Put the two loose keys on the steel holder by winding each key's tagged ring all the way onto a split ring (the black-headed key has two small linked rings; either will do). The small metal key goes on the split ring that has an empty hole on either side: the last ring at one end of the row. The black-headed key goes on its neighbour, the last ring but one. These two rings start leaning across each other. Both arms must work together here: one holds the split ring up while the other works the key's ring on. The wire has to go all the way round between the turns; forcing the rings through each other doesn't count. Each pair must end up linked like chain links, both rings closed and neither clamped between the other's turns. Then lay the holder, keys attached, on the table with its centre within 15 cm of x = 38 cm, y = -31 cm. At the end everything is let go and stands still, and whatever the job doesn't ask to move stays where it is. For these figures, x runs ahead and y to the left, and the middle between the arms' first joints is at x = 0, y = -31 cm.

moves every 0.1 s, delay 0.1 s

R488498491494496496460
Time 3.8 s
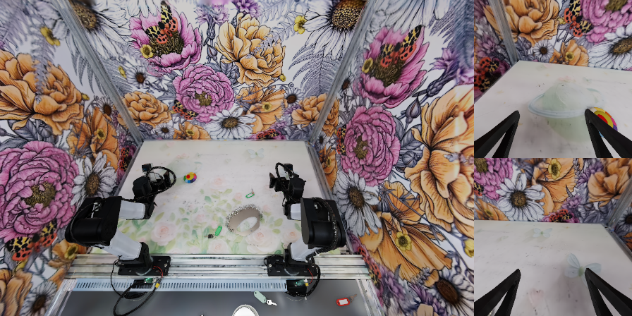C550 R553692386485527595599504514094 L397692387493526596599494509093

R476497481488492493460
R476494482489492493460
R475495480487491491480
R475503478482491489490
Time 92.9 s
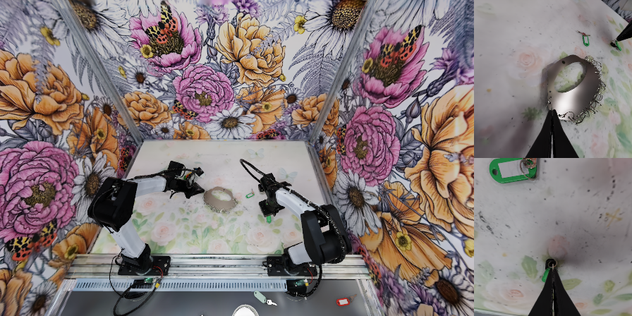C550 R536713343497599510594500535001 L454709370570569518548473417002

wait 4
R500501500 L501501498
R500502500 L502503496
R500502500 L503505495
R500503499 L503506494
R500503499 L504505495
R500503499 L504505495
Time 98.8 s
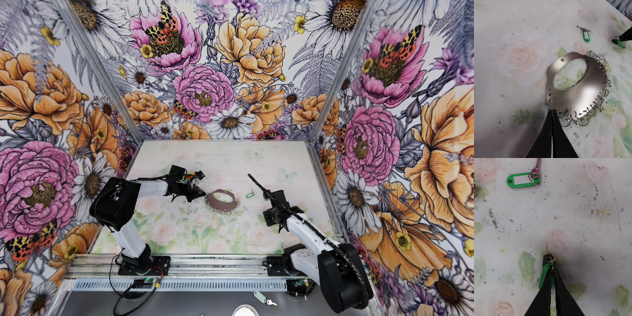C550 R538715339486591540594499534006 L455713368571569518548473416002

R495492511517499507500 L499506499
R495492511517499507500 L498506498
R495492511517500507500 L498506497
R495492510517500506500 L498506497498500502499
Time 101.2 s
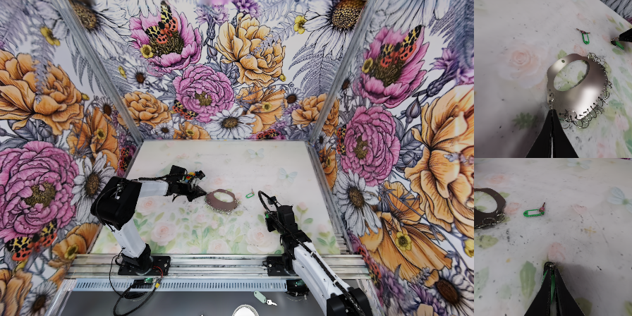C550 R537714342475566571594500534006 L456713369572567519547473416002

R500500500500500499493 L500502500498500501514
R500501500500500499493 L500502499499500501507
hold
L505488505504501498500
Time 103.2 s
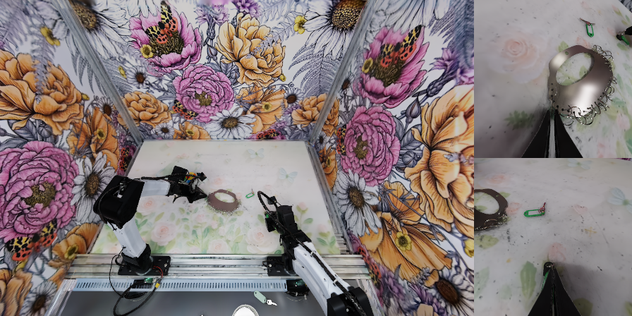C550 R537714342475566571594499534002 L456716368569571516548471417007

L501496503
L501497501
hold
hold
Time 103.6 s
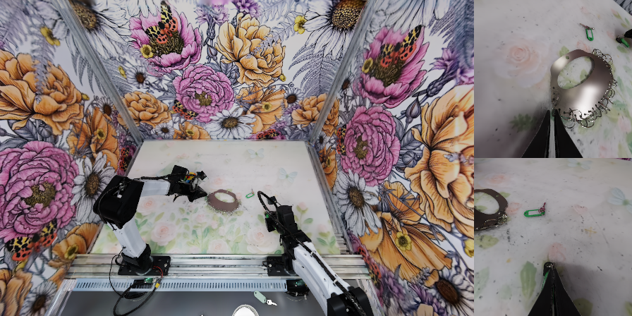C550 R537714342475566571594499534002 L456715369569570518548473417007

hold
hold
hold
L501501499
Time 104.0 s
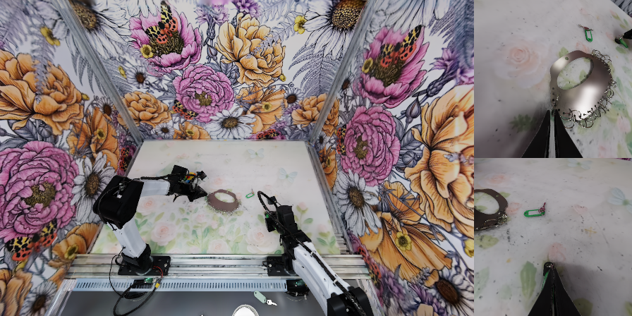C550 R537714342475566571594499534002 L456714369570569517548473417007

L501502499
L502503500
L503504499
L502504499
L502504498
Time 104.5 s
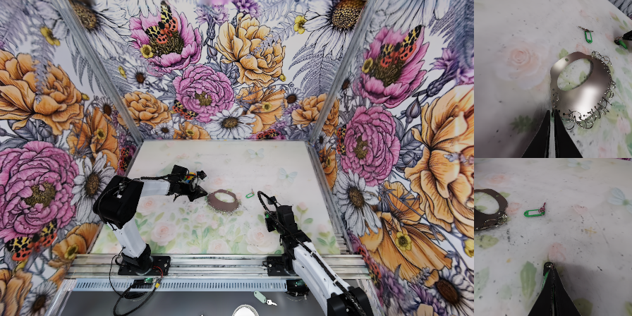C550 R537714342475566571594499534002 L457714369570569518548473417007

L501505498499500501493
L501505498499500501493
L501505498
L500505498
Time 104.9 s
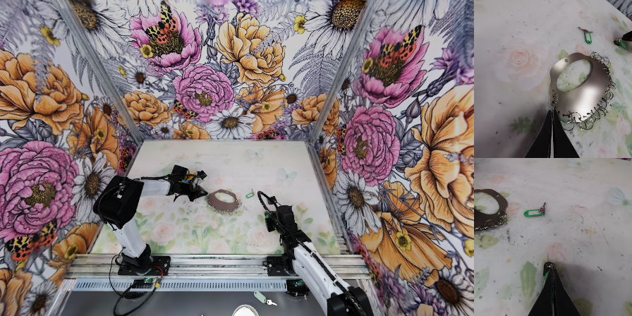C550 R537714342475566571594499534002 L457714369571569518548473416003

L499505498
L499505498
L499505498
L499505498
L498505498
L498505499
L498505499
L498505499
L498504498
L498504498
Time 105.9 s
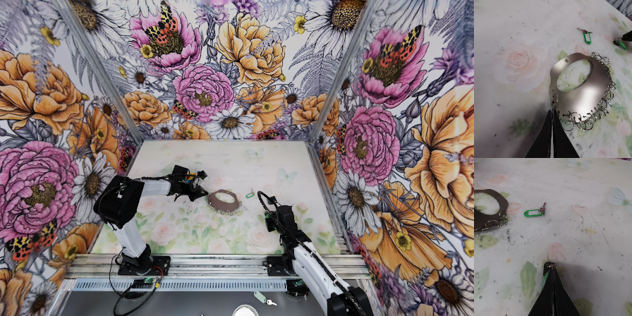C550 R537714342475566571594499534002 L458714369571568518547473416003

L498504498
L498504498
L498504498
L498504498
R500497500 L498496498499499500498
R500494500 L498488498499499498498
R500489500 L498480499501498495498
R500485500 L499472499502497491498
R500477502 L501465499504496488498
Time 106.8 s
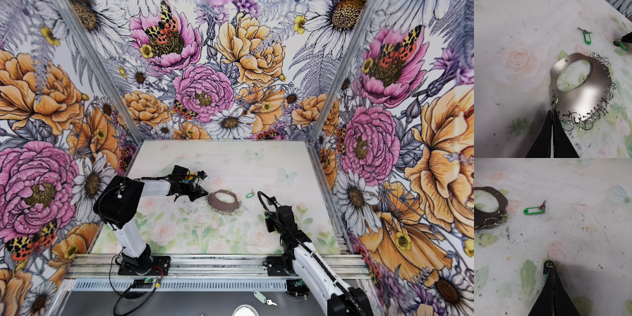C550 R537714341475567570594499534002 L457714368571568518548472417003

R499472502 L504457503507496485498
R500468501 L509449506510497483498
R500467500 L513444507512497482498
R501466499 L515443506512498482498
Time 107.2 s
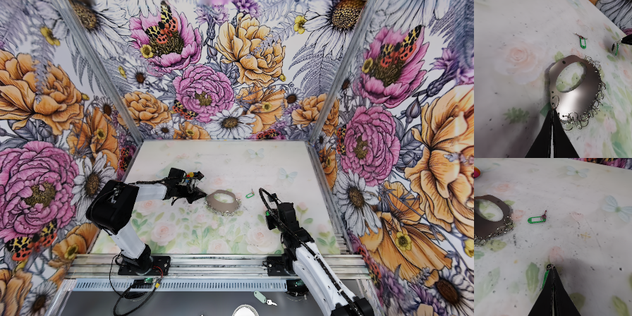C550 R537706342475566571594499534002 L456710366574564521552467421003

R501465498 L516444504512498482498
R500467497 L518446502512499482498
R499467497 L520446499512499483498
R496468498497499499499 L522446498512500482498
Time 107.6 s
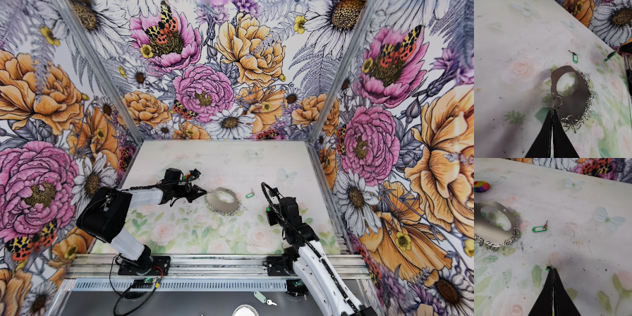C550 R536695343474565571594499535002 L458703365578556528553465423003

R495469498497498499499 L522445497513499482498
R492471500496498499499 L521446497513499482498
R489472500497497499499 L522447497513498483498
R486472500497496498499 L521447498514498484498
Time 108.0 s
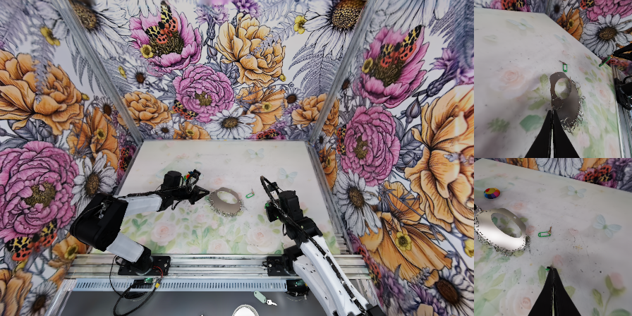C550 R533686343472566569592500538002 L463697361583546532551460424003

R485471501497496498499 L520448498514497484498
R485470502498497499499 L520449498514496483498
R486470503498497499499 L521449497514496483498
R487471502498498499499 L521449496515495482498
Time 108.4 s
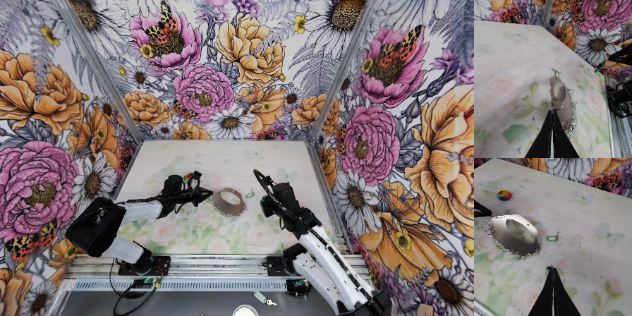C550 R527678344468569565590499545002 L468693358585538535550458424003

R487472502498498499499 L521448496516495481498
R485473502498498499499 L521448495516494480498
R484475502498498498499 L521448495516493479498
R482475501499499499499 L521450495516493479498
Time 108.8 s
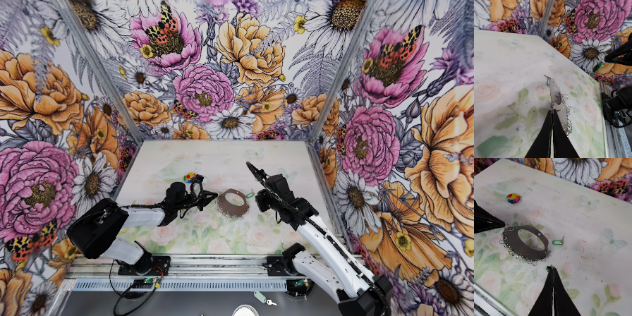C550 R521671345466571561587500549002 L475689353587528540549457424003

R481477502499499499499 L520453495515493479498
R480481502 L516451497513494481498
R478483503 L513447498513494483498
R476484503500503500499 L510442499512495485498
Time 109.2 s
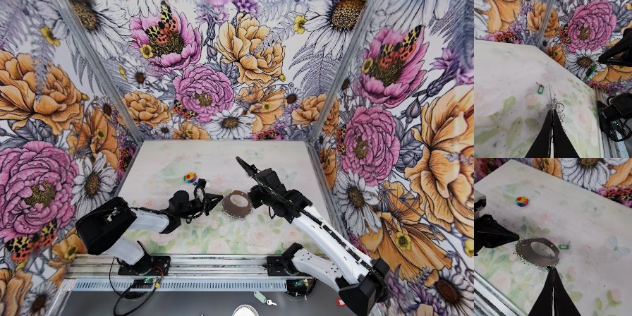C550 R512666346464572559585500553002 L481686349588517545548456424003

R476483504501504500499 L509440499511497487498
R479484505501505500499 L508437499510498488498
R483484506501505500499 L508439500509499490498
R487486506501505500499 L508445499508499491498
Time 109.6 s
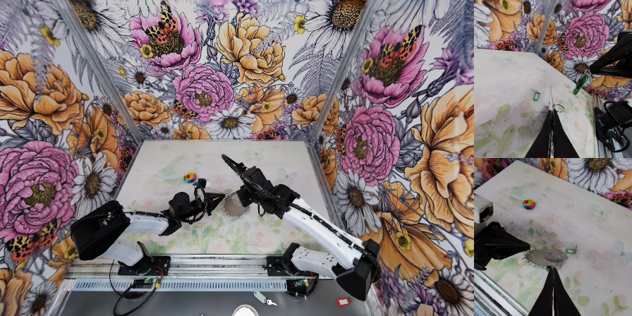C550 R503663346464573558584499554002 L483679348587512548548456424003

R494488505501505500499 L506455500507499492498
R495489503501504500499 L504462501507500493498
R496490503501503500499 L502464502507500492498
R494489503501503500499 L502464501507500492498
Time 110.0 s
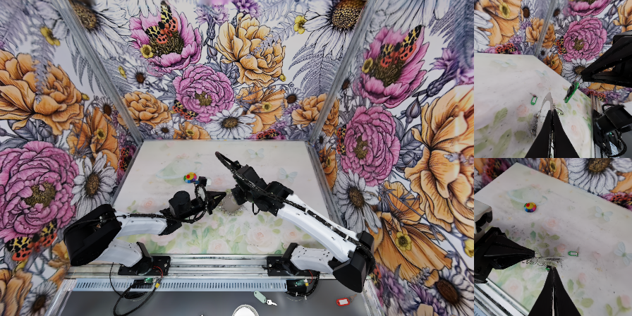C550 R499662346465573558585499552002 L485676347587512549549456424003

R494490504502503500499 L502464501507500492498
R494490503502503500499 L502463501508500492498
R495490504 L503465501507501492498
R496489504 L502472501506501493498
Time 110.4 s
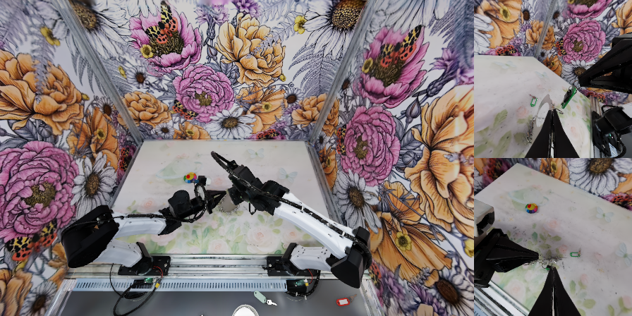C550 R496662346465573559585499552002 L485672348587509549548456424003

R498489504 L502483500504501495498
R500490503 L501491499503501497498
R501491503 L500494499
R502491503 L500497499
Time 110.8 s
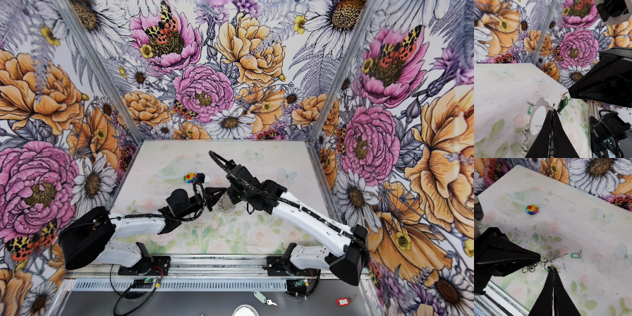C550 R495661347465573559586499551002 L485667348587504550546457422003

R502492503
R502493503
R501497501
L500502499
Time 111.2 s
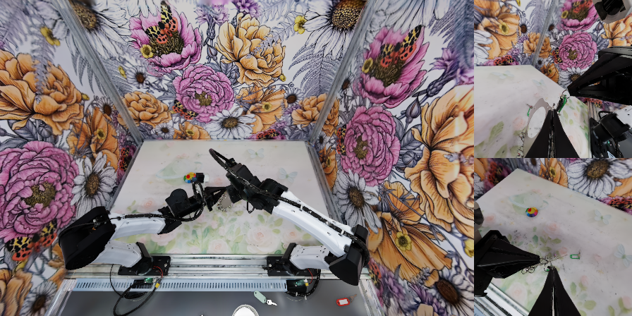C550 R495659347466572561586499550002 L485666348587502550546458422003

L500503500
L500503500
L500502500
L500502500
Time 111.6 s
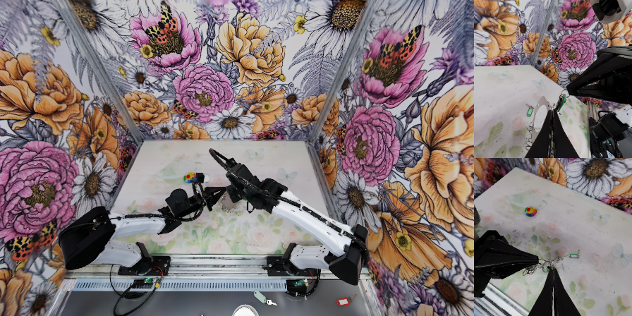C550 R495659348467572561587498550002 L485666348587502549545458421003

L500502500
L500502500
L500503500
L500502500
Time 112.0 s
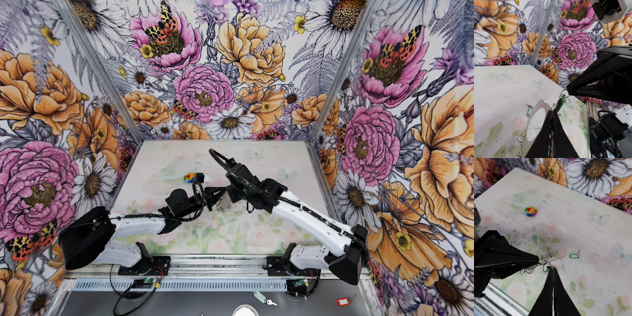C550 R495659347467572561587498550002 L485666348587502549545458421003

L500502500
L500502500
L500502501
L500502501
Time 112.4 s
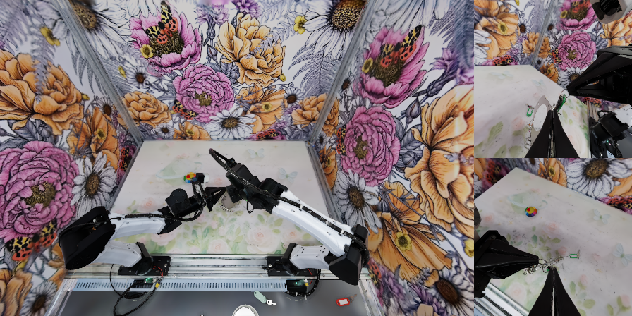C550 R495659347467572561587498550002 L485666348587502549545458421003

L500502500
L500502500
L500502500
hold
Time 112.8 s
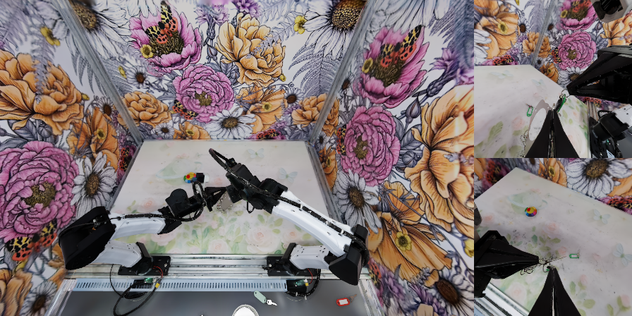C550 R495659347467572561587498550002 L485666348587502549545458421002

hold
hold
hold
hold
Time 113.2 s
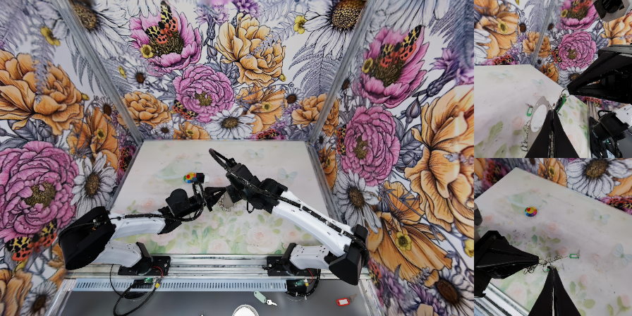C550 R495659347467572561587498550002 L485666348587502549545458421002

hold
hold
hold
hold
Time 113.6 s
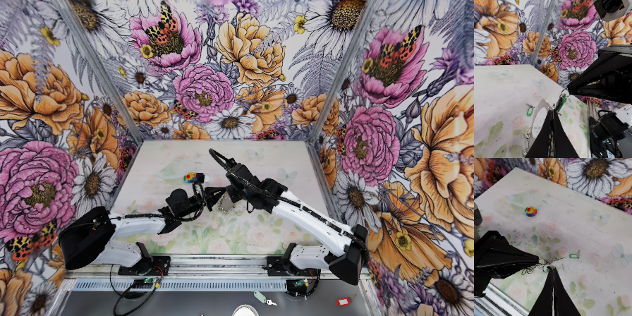C550 R495659347467572561587498550002 L485666348587502549545458421002

hold
hold
hold
hold
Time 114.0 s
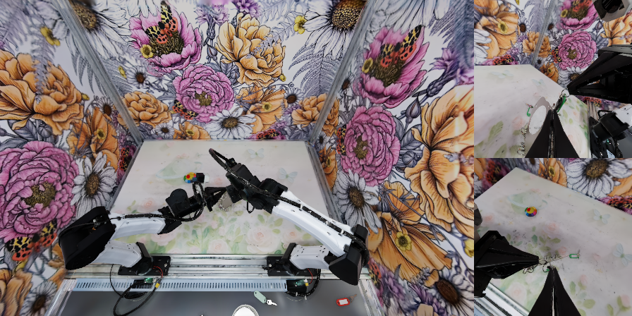C550 R495659347467572561587498550002 L485666348587502549545458421002

hold
hold
hold
hold
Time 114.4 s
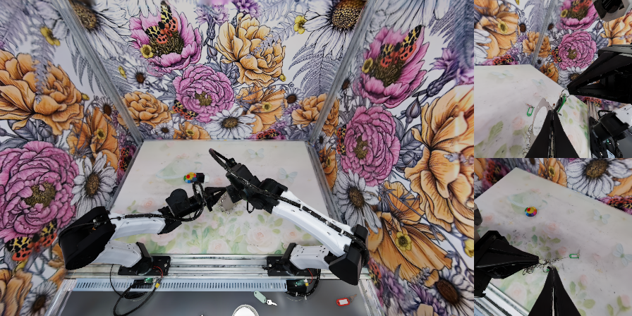C550 R495659347467572561587498550002 L485666348587502549545458421002

hold
hold
hold
hold
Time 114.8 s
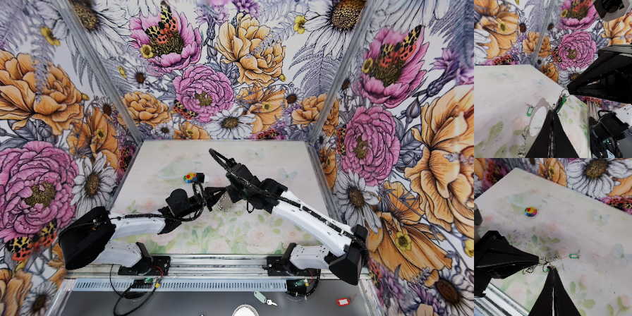C550 R495659347466572561587498550002 L485666348587502549545458421002

hold
hold
hold
hold
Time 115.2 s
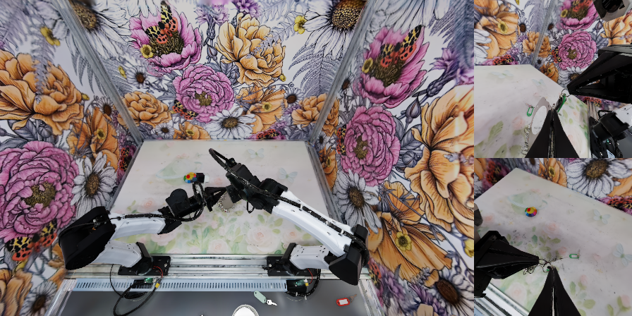C550 R495659347466572561587498550002 L485666348587502549545458421002

hold
hold
hold
hold
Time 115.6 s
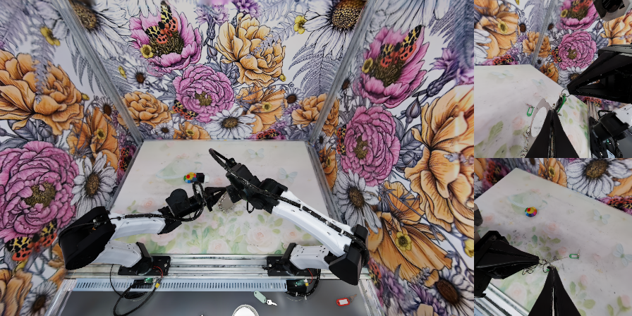C550 R495659347466572561587498550002 L485666348587502549545458421002

hold
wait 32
R503494503499500500499 L499500501496500498498
R505488504498500499499 L499500501493500496498
R507483506497499498499 L499500501490500494498
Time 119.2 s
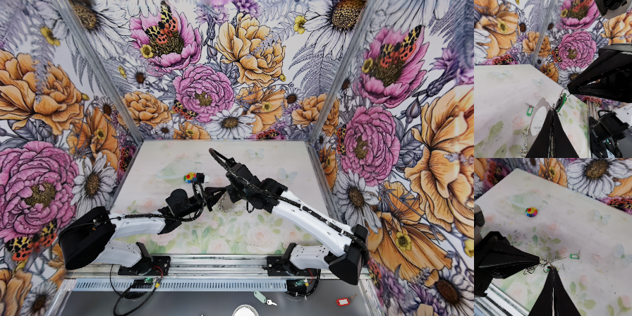C550 R495658348465572560586499550001 L485667348587502549545457422002

R510484506496499496499 L498500501488500493498
R511491505495499495499 L498500501487500492498
R509496504494499494499 L498500501486500492498
R505502506495499494499 L498500501486500492498
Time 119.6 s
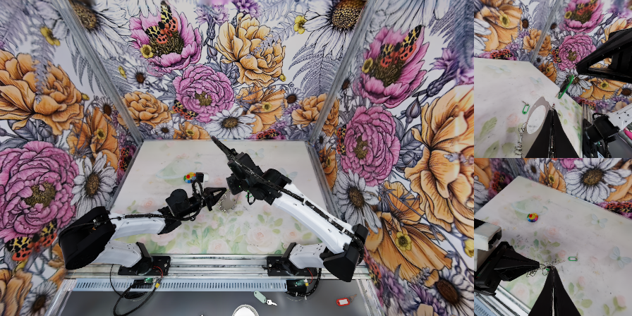C550 R496649351465572560587501550001 L485667348587503549542446427002

R500505510496499495499 L498499501486500491498
R498509511498499496499 L498499500486500491498
R497510511 L498499501486500491498
R497513506503499500499 L498498501490500493498
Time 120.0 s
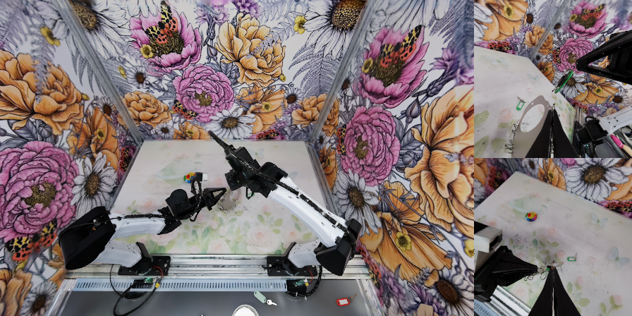C550 R494650354467575558587500550001 L485667347587503549539436434002

R496515503507499503499 L498497501494500495498
R497520500509499504499 L498497501496500497498
R499516498511500505499 L498497501498500498498
R497509499515501508499 L498497501
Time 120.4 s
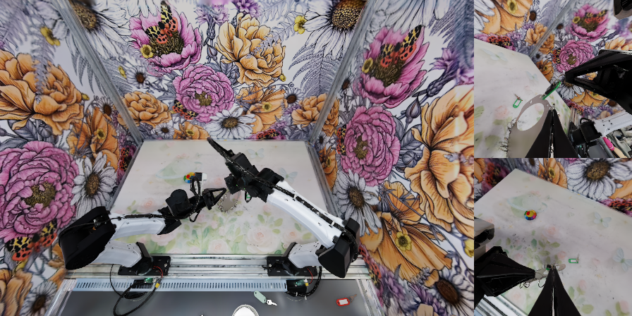C550 R493658354465573559586500551001 L485668347587503549537431438002

R497507500517501509499 L499497501
R499503502514502508499 L499497501
R499500504515502508499 L499497501
R500498505515503509499 L499497501
